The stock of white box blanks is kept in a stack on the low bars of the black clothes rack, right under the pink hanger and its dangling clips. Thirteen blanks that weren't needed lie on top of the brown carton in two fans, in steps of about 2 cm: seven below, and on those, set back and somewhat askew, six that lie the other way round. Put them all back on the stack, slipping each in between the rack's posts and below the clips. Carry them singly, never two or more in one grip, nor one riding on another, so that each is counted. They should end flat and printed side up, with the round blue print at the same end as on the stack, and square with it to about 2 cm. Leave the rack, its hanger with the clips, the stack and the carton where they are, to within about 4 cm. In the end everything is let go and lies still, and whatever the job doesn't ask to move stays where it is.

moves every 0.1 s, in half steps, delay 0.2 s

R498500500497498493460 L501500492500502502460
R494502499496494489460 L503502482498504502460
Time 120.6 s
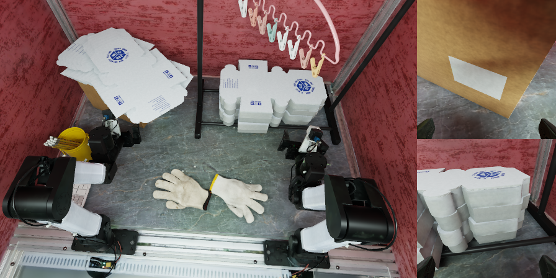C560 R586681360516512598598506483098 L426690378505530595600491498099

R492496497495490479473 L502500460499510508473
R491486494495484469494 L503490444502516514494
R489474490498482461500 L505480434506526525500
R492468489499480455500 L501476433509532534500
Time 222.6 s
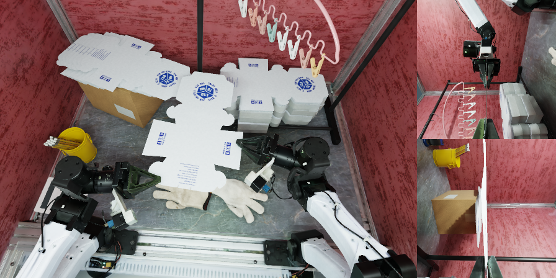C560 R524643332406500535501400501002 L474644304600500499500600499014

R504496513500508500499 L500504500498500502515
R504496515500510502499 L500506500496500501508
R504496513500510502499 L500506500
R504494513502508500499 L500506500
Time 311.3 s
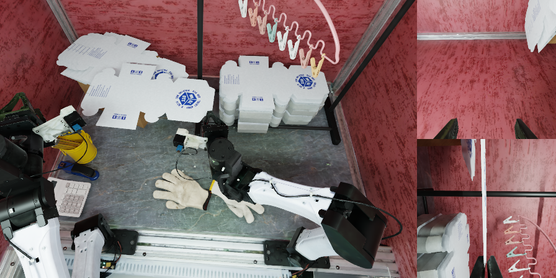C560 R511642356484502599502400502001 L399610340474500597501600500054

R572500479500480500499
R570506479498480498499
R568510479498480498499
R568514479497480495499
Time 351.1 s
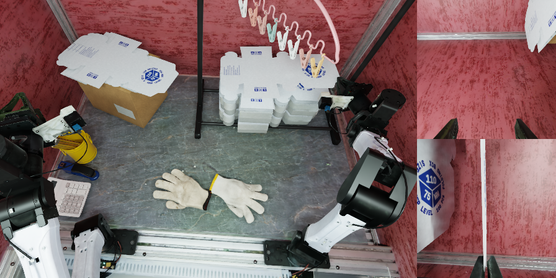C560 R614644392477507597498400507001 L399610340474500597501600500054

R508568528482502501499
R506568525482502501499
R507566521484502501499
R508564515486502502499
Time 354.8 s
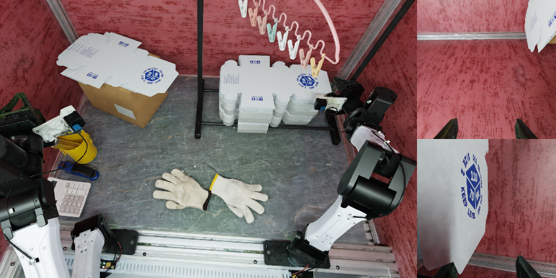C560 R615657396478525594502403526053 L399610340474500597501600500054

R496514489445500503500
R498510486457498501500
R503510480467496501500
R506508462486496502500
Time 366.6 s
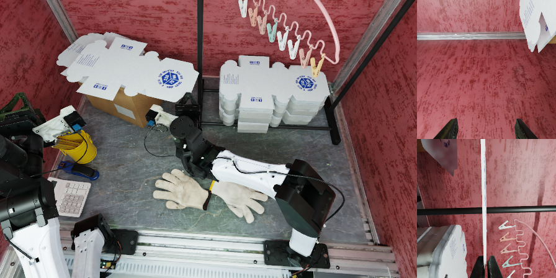C560 R495637368497500600505400500001 L399610340474500597501600500054

R569500475502478500499
R569502475502478500499
R569506475502478498499
R567508472500478498499
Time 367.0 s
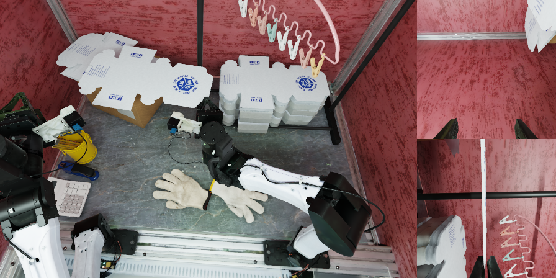C560 R508637364489501599505400501001 L399610340474500597501600500054

R565510472500478498499
R563512474501478496499
R565518474499478494499
R563524476497478493499
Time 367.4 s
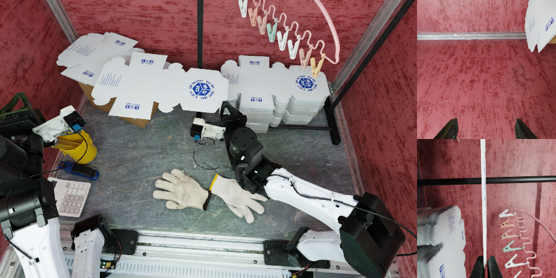C560 R521637360481499598506400501001 L399610340474500597501600500054

R561528473495478491499
R559528475495478491499
R558532477493478491499
R558532479493478491499
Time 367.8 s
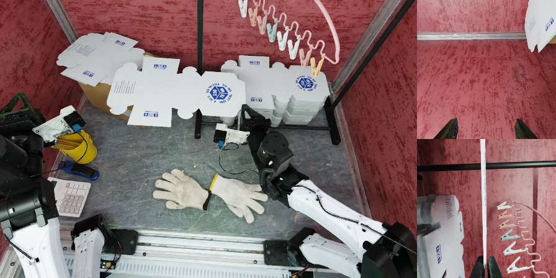C560 R535637357476498597507400500001 L399610340474500597501600500054

R558534481493478491499
R557534483495478491499
R557532485495480491499
R558532491495480491499
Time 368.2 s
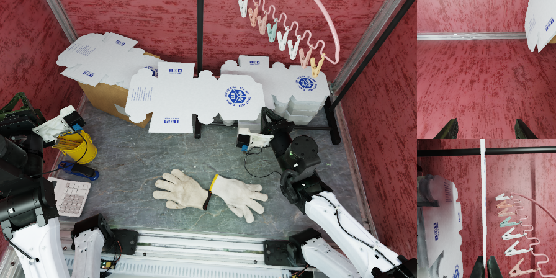C560 R549637355472497596506400499001 L399610340474500597501600500054

R559528495495482491499
R557528497495484491499
R557528501497484491499
R558528507497486491499
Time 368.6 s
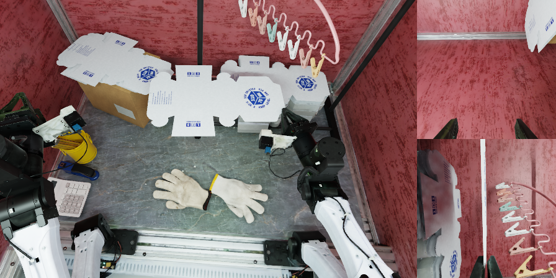C560 R564638355471498596505400499001 L399610340474500597501600500054

R562526516497490493499
R562518520499492494499
R563508526503492492499
R566498531505494493499
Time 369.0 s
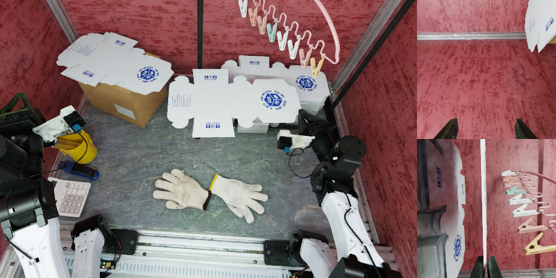C560 R577643358471502596504400503001 L399610340474500597501600500054

R567496535505496493499
R567498537503498492499
R566502541501500492499
R568506543501502494499
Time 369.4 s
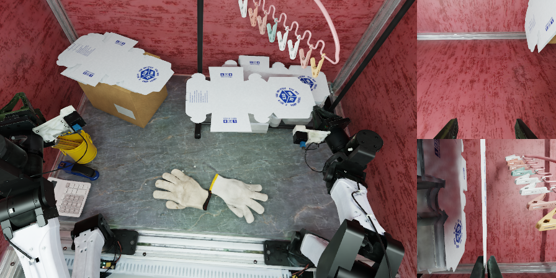C560 R590643363472502596504400503001 L399610340474500597501600500054

R567512549499502496499
R568516554497502495499
R566518557497504495499
R563520559495504495499
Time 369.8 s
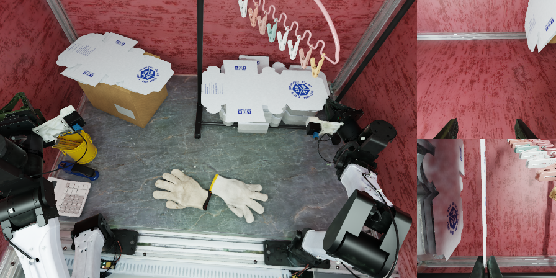C560 R601644371474502597503400503001 L399610340474500597501600500054

R557526564492504497499
R552530567490504496499
R535532548490504498499
R527538545488504500499
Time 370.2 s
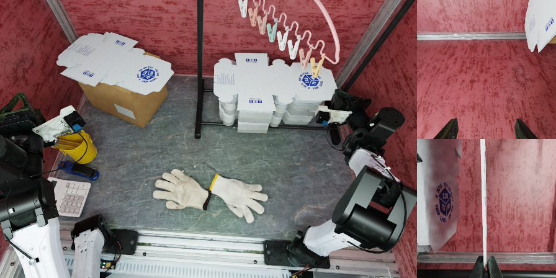C560 R610644381476503597501400503001 L399610340474500597501600500054

R521540544486504500499
R522540550486504500499
R517544545486504500499
R510546538486502500499
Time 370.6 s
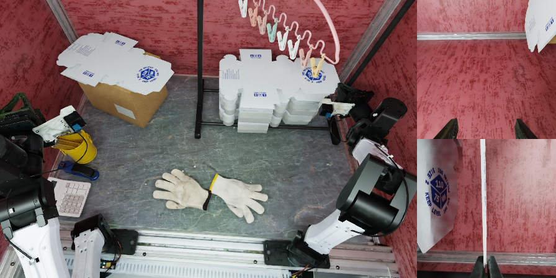C560 R614644388477505597500400505001 L399610340474500597501600500054

R507546532486502500499
R508542528486502500499
R507538521488502500499
R505538521488502500499
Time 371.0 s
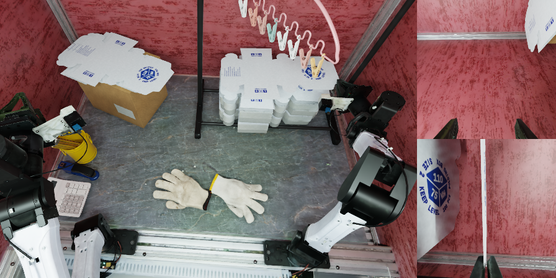C560 R615647392477508597499400508001 L399610340474500597501600500054

R505542521486502500499
R504544523486502500499
R505544521486502500499
R504542515488502500499
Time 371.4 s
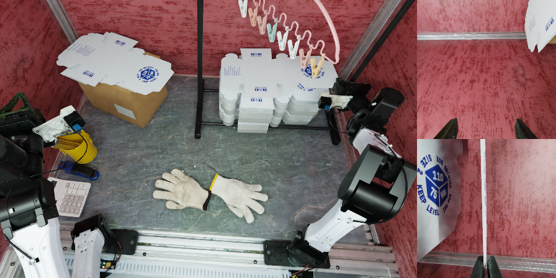C560 R615647394477510597499401510001 L399610340474500597501600500054

R504538511490502500499
R503534509490502500499
R503534509492502501499
R503532509492500501499
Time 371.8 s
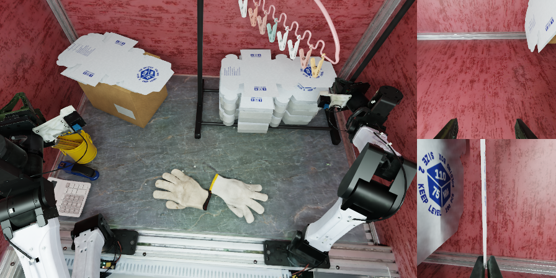C560 R615648395477512597499401512001 L399610340474500597501600500054

R503528507494500499499
R502518502
R500506500
hold
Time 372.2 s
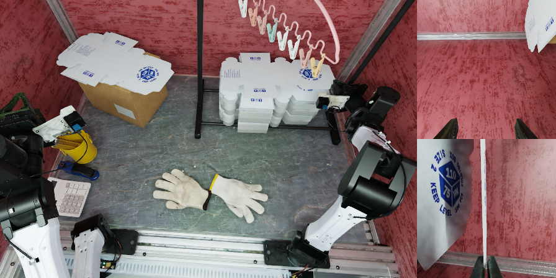C560 R615653396478515596499401515001 L399610340474500597501600500054

hold
hold
hold
R500498500500500500540
R498498500500500500540
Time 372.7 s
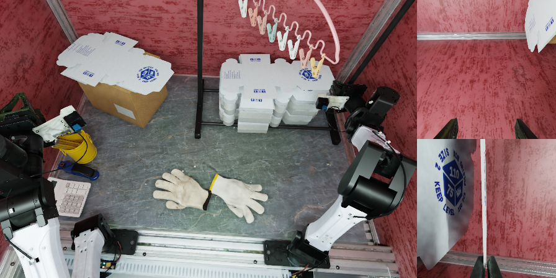C560 R616653396478515596498401515001 L399610340474500597501600500054

R500498500500500500539
R500498500500500500514
R500498500500500500508
hold
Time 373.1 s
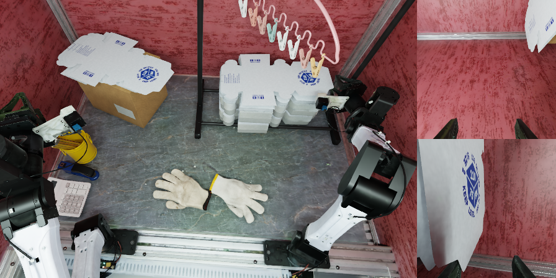C560 R615653396478515596498401515052 L399610340474500597501600500054

hold
hold
R498514498483502505500
R496530497468502511500
R495534495454502511500
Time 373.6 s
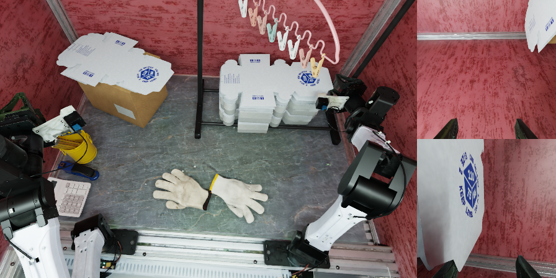C560 R615653396478517596499401517053 L399610340474500597501600500054

R493536493446502510500
R494528489444500505500
R494524487445498503500
R499522482455498501500
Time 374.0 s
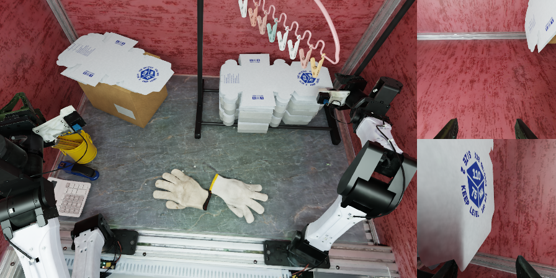C560 R615652398478533592502406535053 L399610340474500597501600500054

R504522476467498501500
R506516461486498502500
R514502452502498502500
R513484441514498502500
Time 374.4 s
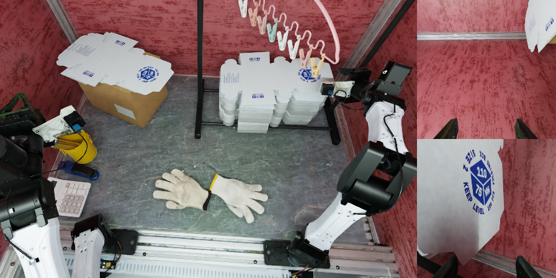C560 R615650397478546586499412547053 L399610340474500597501600500054

R510458435522500500500
R491434444529500497500
R471430453531502497500
R448446457526504500500
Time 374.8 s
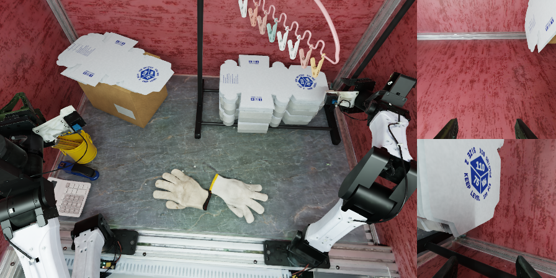C560 R618650388480543588501410544053 L399610340474500597501600500054

R435462461524508502500
R424474468520510503500
R421478473518512503500
R425480478516514503500
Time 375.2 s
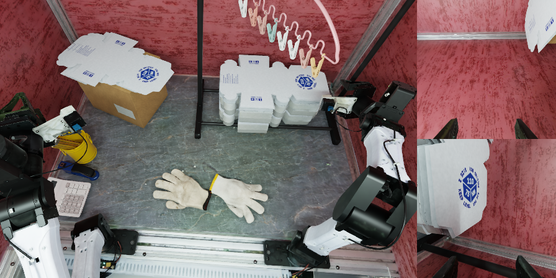C560 R608646381482535592502407535053 L399610340474500597501600500054

R429484478516516503500
R428488480514516502500
R430490481514518502500
R432488483514518502500
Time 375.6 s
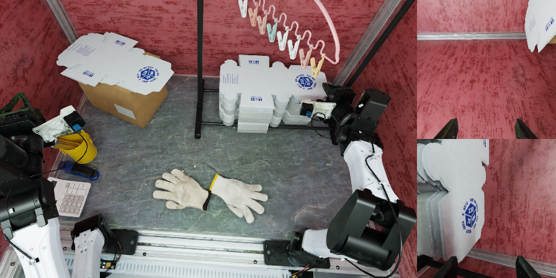C560 R593646378484530594503405531053 L399610340474500597501600500054

R434488483514518502500
R435488486514520502500
R437488488514520502500
R439488488514520502500
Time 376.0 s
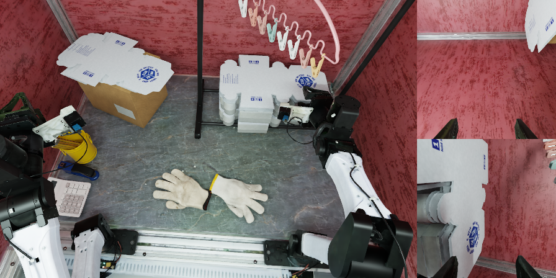C560 R578646375487527595503404528053 L399610340474500597501600500054

R441488489514520504500
R441486489515520505500
R439486490515520505500
R440484492517520505500
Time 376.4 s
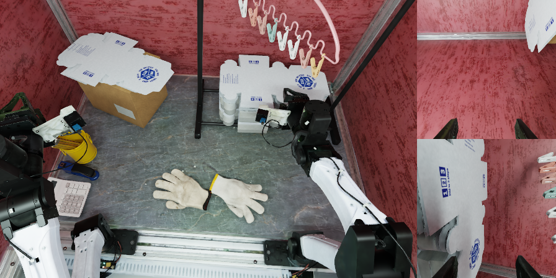C560 R562647374490525596503403525053 L399610340474500597501600500054

R440486494515520506500
R441496499513520506500
R439502500511520506500
R439496502513520506500
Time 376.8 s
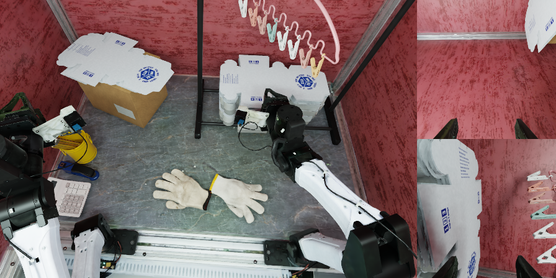C560 R548646372492520598503402520053 L399610340474500597501600500054

R439486504515520506500
R436474508517520509500
R434472508519518509500
R434476508517518511500
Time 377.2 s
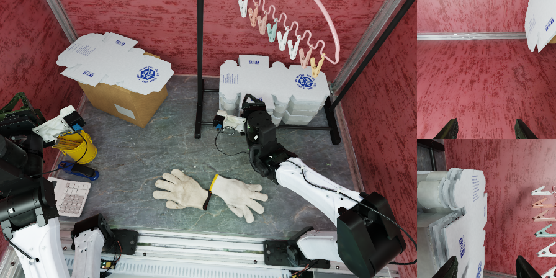C560 R534649372496519598501402519053 L399610340474500597501600500054

R434484506515518508500
R432486507515518508500
R430488505515518508500
R432490505515518508500
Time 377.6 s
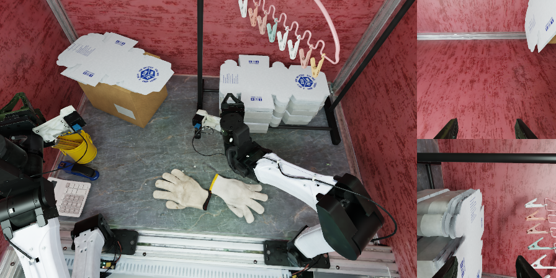C560 R519649372500515599501401515053 L399610340474500597501600500054

R432492505513518508500
R432494505513518508500
R430496505511516508500
R429500503511516508500
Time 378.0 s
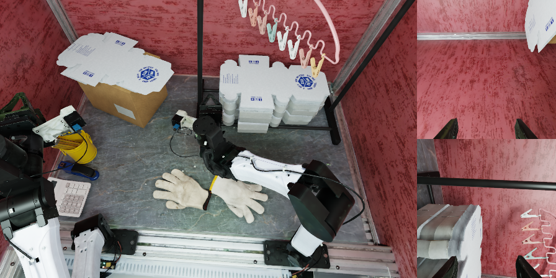C560 R505651373504511599501401511053 L399610340474500597501600500054

R429504503511516506500
R429506501509516506500
R429508501510516504500
R429510501508516501500
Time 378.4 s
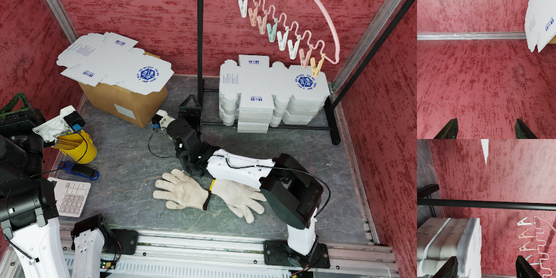C560 R490652373508507599502400507053 L399610340474500597501600500054

R429512501506516499500
R429516501507516497500
R429520501505516495500
R437524504503514494500
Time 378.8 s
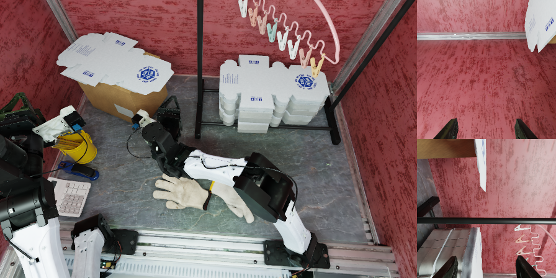C560 R475653373513503599504400503053 L399610340474500597501600500054

R442524507501512494500
R461522518501508494500
R474518526501504494500
R493518543499504496500
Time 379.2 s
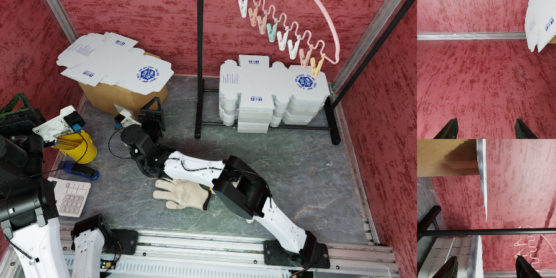C560 R464654374516500599504400500053 L399610340474500597501600500054

R503516555
R510516548
R516516551
R513516547
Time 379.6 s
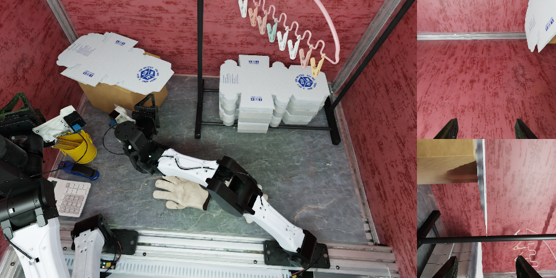C560 R462654379518500598504400499053 L399610340474500597501600500054

R506516541
R504514537
R504514535498498498500
R503514531
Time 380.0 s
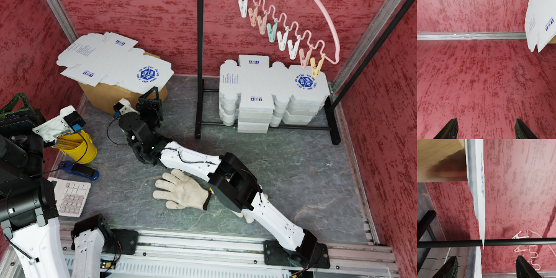C560 R464653384519500598504400499053 L399610340474500597501600500054

R504518525
R503508519
R502498514
R502498514
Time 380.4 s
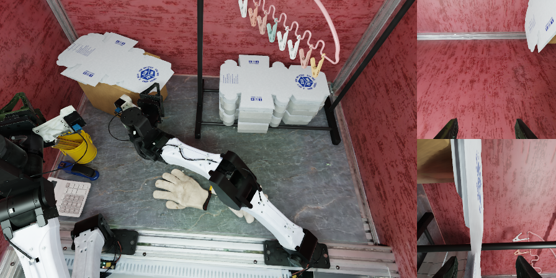C560 R465653387519500598504400499053 L399610340474500597501600500054

R502504512
R502512512
R504516513
R504514513
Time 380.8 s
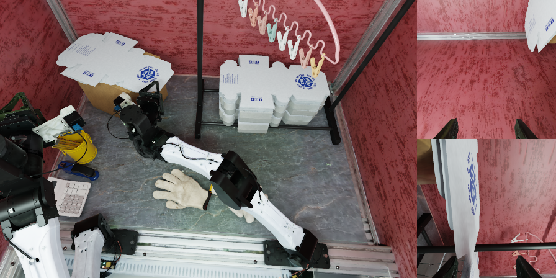C560 R464651387518500598504400500053 L399610340474500597501600500054

R504514513
R502512511
R501512506
R498508502
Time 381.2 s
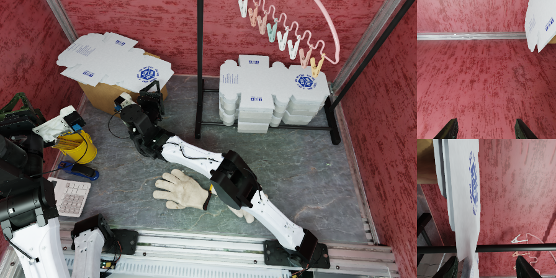C560 R465651388518501598503400500053 L399610340474500597501600500054

hold
hold
hold
R498498500502502500460
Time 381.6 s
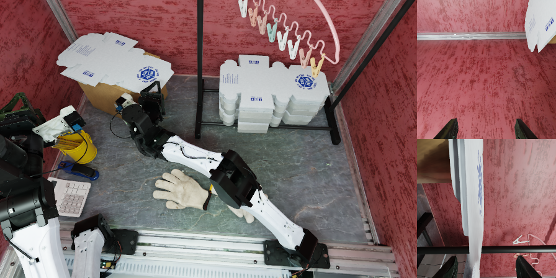C560 R465652389518501598503400500053 L399610340474500597501600500054

R496498499502502500460
R496498499502502502464
R498498500502500502485
R500496498
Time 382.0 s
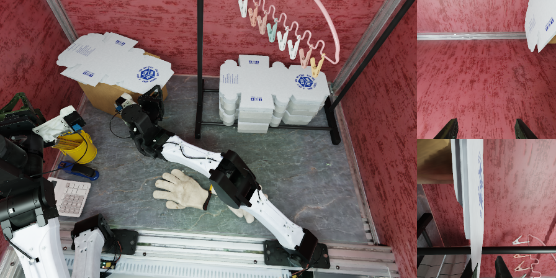C560 R464653389518501598502400500003 L399610340474500597501600500054

R502494498
R500494498
R502494498
R502496498
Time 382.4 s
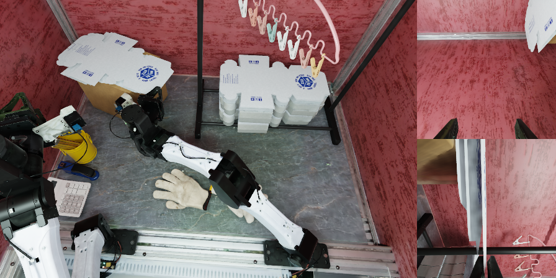C560 R464653389518501598502400500001 L399610340474500597501600500054

R502496500
hold
hold
hold
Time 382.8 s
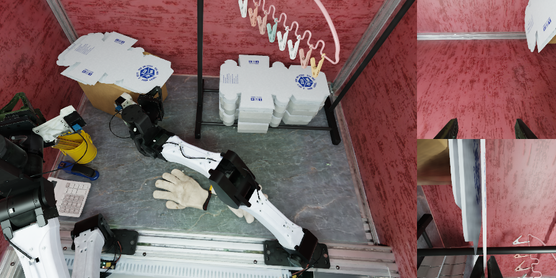C560 R464653389518500598503400500001 L399610340474500597501600500054

R502492498
R502486498498502498499
R501462494500502500499
R502438490
R503418480503500507499
R507410469505500509499
R513418458505496507499
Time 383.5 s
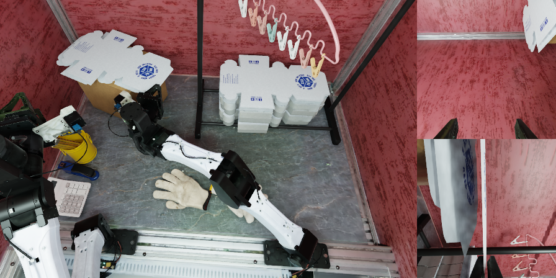C560 R464648389518500598504400499001 L399610340474500597501600500054

R519412446506494511499
R533418445508490511499
R543422448508488513499
R554436454508484513499
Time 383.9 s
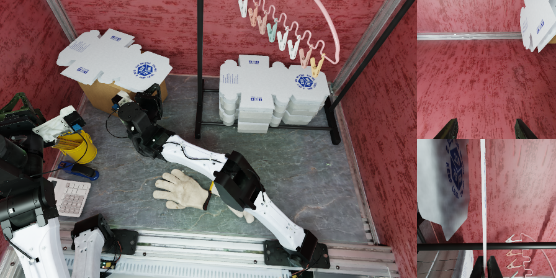C560 R466643383516500599503400500001 L399610340474500597501600500054

R557442459508482511499
R563448459508480511499
R567450462508478511499
R570454465506478511499
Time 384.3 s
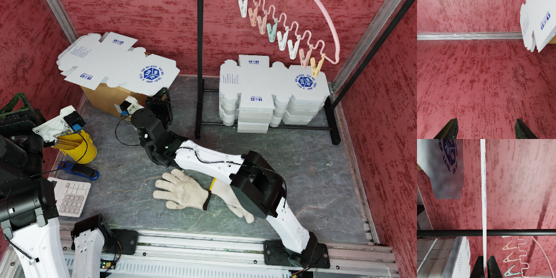C560 R475641376509501600502400500001 L399610340474500597501600500054

R576456470506478511499
R577458472506480511499
R575464472507478509499
R573468471507478509499
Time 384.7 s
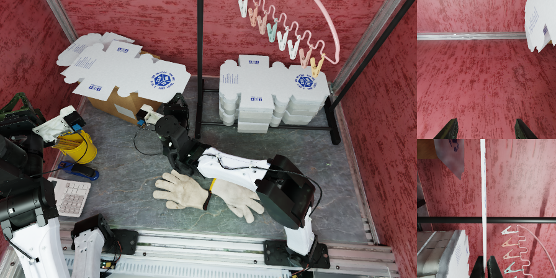C560 R487640371500501600502400501001 L399610340474500597501600500054

R573472471505478507499
R572474471505478507499
R572476471505478507499
R570478471505478505499
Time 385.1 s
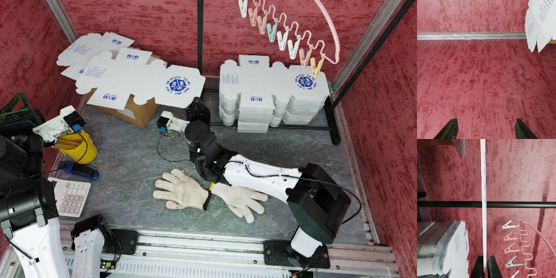C560 R501641367492502600502400502001 L399610340474500597501600500054

R570482471503478505499
R568484470504478503499
R568486470504478503499
R568490470502478500499
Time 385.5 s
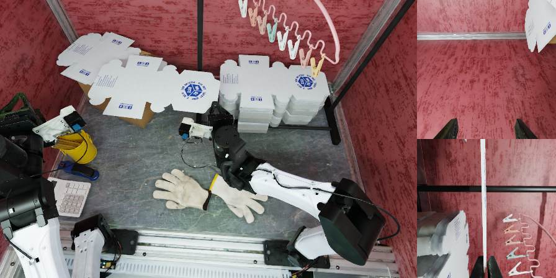C560 R514641363485502599503400503001 L399610340474500597501600500054

R566496470500478500499
R566500470498478498499
R561506471498476498499
R561510471497476495499
